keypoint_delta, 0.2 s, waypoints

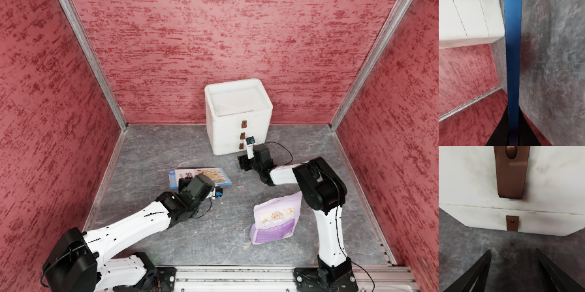R 135 842 635, -30 52 79, 93 0 36, 72. L -109 720 410, -12 61 79, -3 79 -61, 9. Camera 879, 1 77 64, 100 -1 0

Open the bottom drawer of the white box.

R494513505495461523506462519 L504478505501475519497486505
